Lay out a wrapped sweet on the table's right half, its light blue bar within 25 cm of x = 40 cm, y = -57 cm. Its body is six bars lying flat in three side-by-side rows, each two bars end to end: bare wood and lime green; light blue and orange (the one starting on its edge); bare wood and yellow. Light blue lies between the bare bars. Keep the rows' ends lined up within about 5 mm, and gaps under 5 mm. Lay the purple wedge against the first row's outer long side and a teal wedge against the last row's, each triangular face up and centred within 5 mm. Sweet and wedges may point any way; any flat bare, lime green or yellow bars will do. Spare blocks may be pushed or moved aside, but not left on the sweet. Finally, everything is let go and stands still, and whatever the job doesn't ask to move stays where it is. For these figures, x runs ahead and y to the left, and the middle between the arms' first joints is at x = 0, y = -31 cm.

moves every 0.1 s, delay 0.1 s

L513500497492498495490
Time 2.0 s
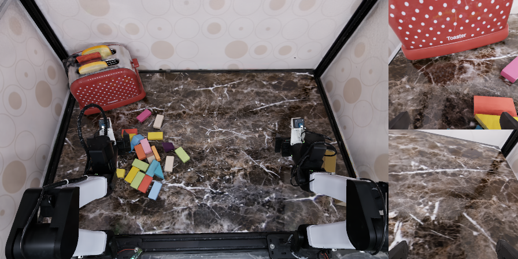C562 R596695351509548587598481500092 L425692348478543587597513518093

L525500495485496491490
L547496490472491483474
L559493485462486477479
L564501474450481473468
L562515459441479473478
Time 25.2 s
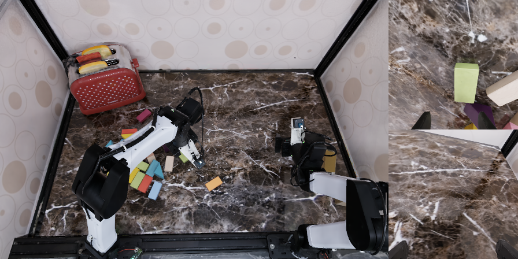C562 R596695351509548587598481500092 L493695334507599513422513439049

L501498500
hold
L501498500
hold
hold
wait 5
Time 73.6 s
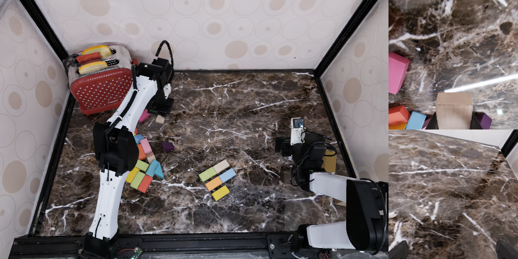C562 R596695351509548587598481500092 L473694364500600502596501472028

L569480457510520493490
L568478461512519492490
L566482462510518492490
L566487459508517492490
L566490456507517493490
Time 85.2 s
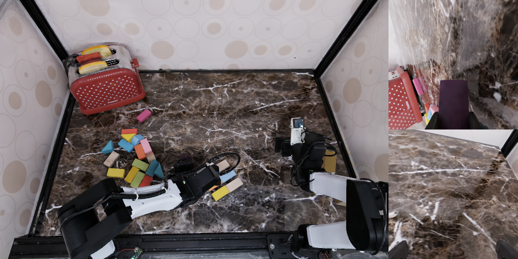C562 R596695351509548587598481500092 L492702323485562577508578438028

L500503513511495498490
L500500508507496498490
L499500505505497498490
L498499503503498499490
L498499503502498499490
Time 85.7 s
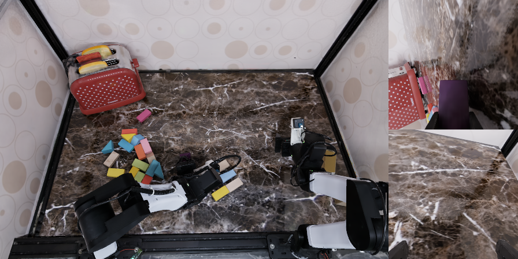C562 R596695351509548587598481500092 L493704326481554582510584447028

L497499502
L498499502
L498499502
L498499502
L498499502
L498499501
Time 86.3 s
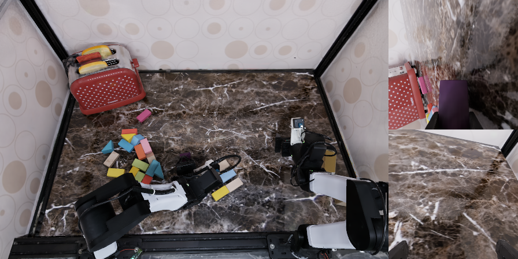C562 R596695351509548587598481500092 L493704326481554582511584447028

L498499501
hold
hold
hold
hold
hold
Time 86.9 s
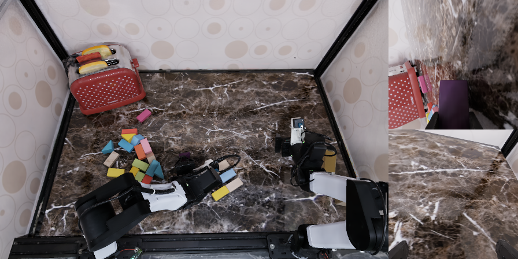C562 R596695351509548587598481500092 L492704326481553582511585448028

hold
L501499500500500500514
L501499500500500500510
L502497496500500500507
L504495491
L506490484
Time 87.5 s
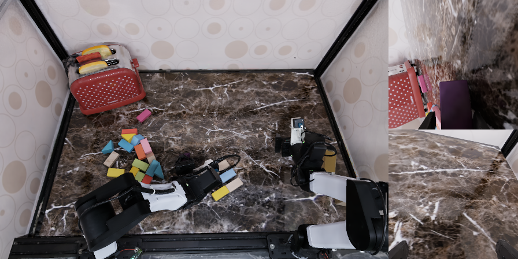C562 R596695351509548587598481500092 L492704326480553582511585448038

L508483478
L509468481501500498500
L508453488501499496500
L504456500491488485500
L500468506479479477500
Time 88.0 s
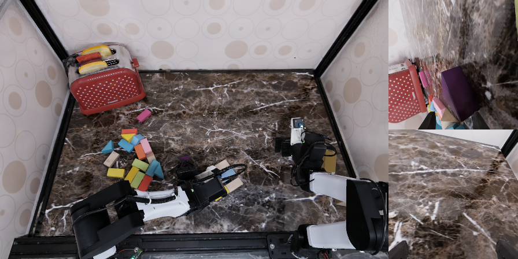C562 R596695351509548587598481500092 L494698319480555581511583446038

L497486508468473471500
L493499503462471469500
L496508496458473468500
L501513492456474467500
L505514489456475466505
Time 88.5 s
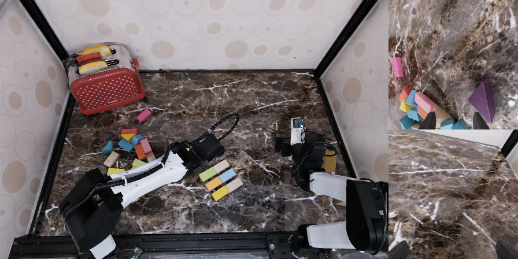C562 R596695351509548587598481500092 L492691329483584551560550438038

L508510487457475466505
L511509486467483475500
L513508487477492485500
L513505487486499492500
L514500488491502494500
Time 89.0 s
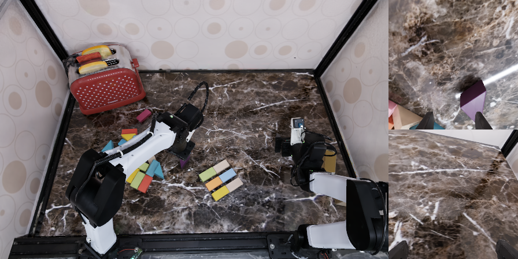C562 R596695351509548587598481500092 L490696331500599514585507448042

L511495492495502495500
L510493495497501496500
L509493497498501496500
L509493497499502497500
L507495497499502497500
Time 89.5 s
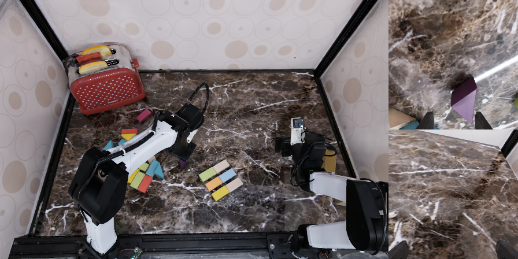C562 R596695351509548587598481500092 L491697329503600509586502448042

L505497497
L503498498
L501498500
hold
hold
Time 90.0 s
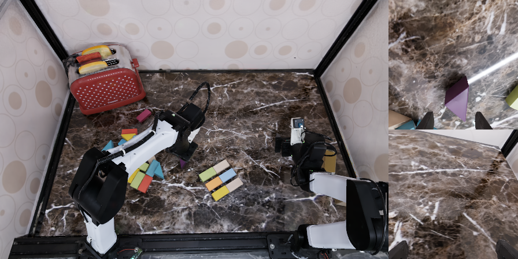C562 R596695351509548587598481500092 L493696328506600508585499448042

hold
L500508498498502502500
L500516495496503504500
L499522494495503505500
L497524494494502505500
L496520496495501504500
L496516497496501503500
L496511498497501503500
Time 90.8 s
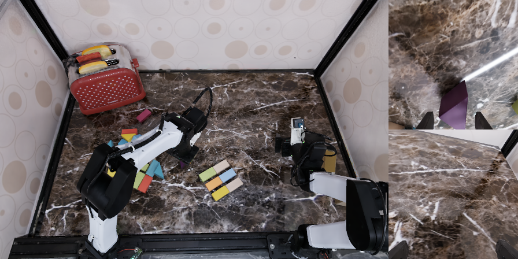C562 R596695351509548587598481500092 L493702327502600503584500446042

L497508498
L497506499
L497505499
L497504499
L497504499
L497504499
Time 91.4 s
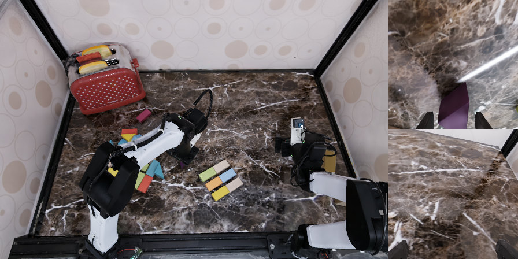C562 R596695351509548587598481500092 L493704326501600501583500445043

L498503500
L499501500
hold
hold
hold
L500500501501499500478
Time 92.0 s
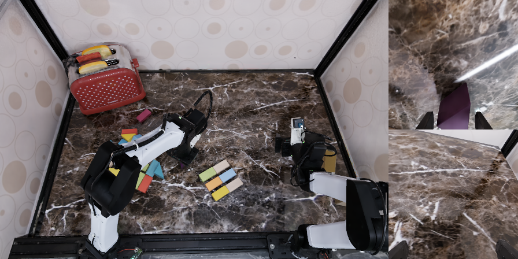C562 R596695351509548587598481500092 L492704326500600500583500445043

L500500501501500499478
L500500500501500499488
L500500500500500499493
L500500500500500500493
L500500500501500500493
L502488502504500497490
L503476504506500495490
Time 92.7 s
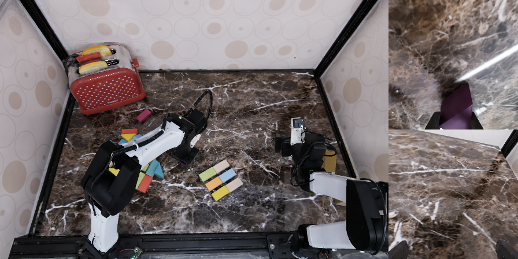C562 R596695351509548587598481500092 L493704326500600500583500445029

L503466504506500495490
L503457504505500496490
L516461503504508497490
L529468502503516499490
L549484498502531500490
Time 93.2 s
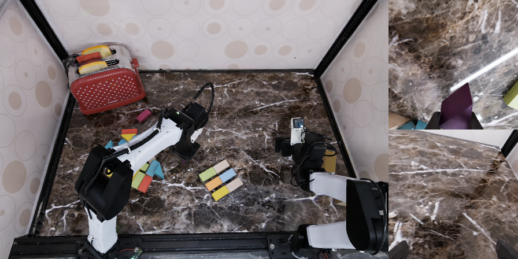C562 R596695351509548587598481500092 L496695328504600506582500442029

L563502495501544503490
L546527493496534507490
L523540493494521508490
L501535493494509508490
L494524499496503505490
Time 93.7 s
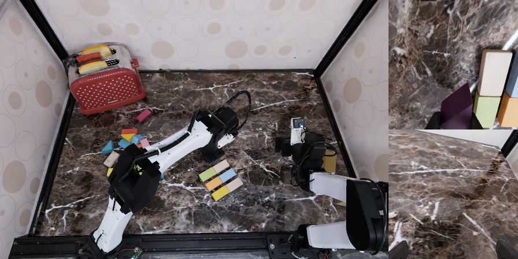C562 R596695351509548587598481500092 L516699327504600504554501416029

L496512500498501503490
L497508501
L496507501
L497506501
L497505501
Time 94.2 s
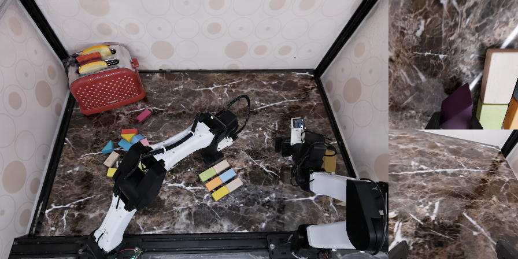C562 R596695351509548587598481500092 L515702326502600502552501415029

L497505501
L497504501
L497503501
hold
hold
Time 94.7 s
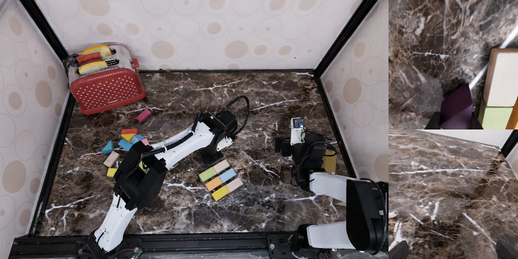C562 R596695351509548587598481500092 L515704327501600501552501415029

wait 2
L505500493
L511501487
L514501484
L516501482
L514501483
L511501486
L506501491
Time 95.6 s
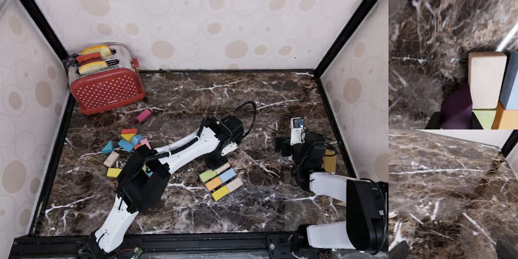C562 R596695351509548587598481500092 L519704322500600501551501414029

L504501495
L502500496
L502501497
L502501497
L502500496
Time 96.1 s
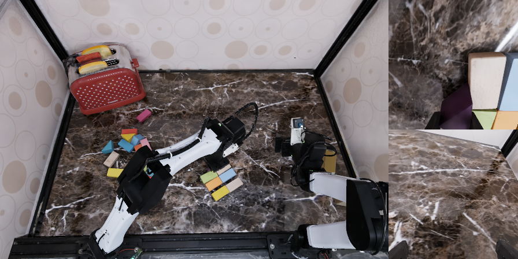C562 R596695351509548587598481500092 L519704321500600501551501414029

L502501497
L502501497
L501501498
hold
hold
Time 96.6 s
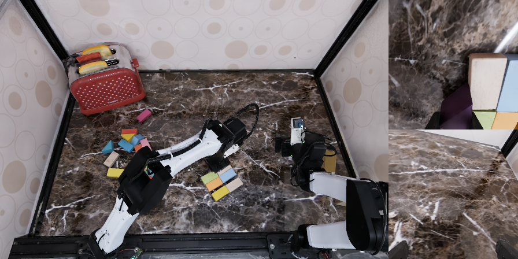C562 R596695351509548587598481500092 L520704321500600501553501415029

hold
L500500500499501500518
L500500500499501500518
L502487501502501497513
L503473503504501495500
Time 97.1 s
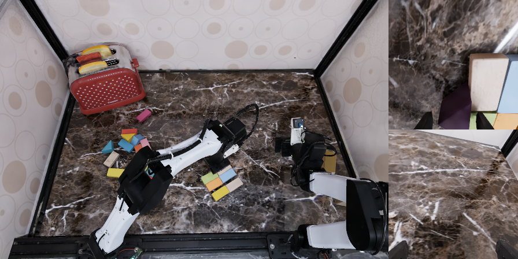C562 R596695351509548587598481500092 L520704321500600501553501415045

L504462504504501495500
L504452504504501495500
L491450509505499495500
L476456511505496495500
L449467513505493497500
